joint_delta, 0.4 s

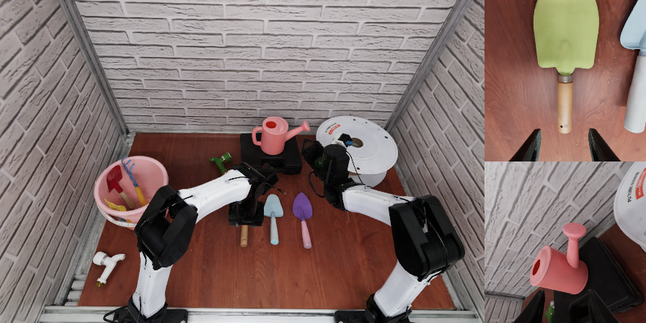R joints 18 100 55 31 8 56, 501 -168 201, 96 16 -24, -9 -62 -78, 40. L joints -43 113 90 -66 0 -42, 269 48 82, -1 1 -100, -3 -100 -1, 46. Camera -124 69 885, 63 -1 -78, 0 -100 2

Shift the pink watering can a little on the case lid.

R502492498499504502501 L500500500500500500501
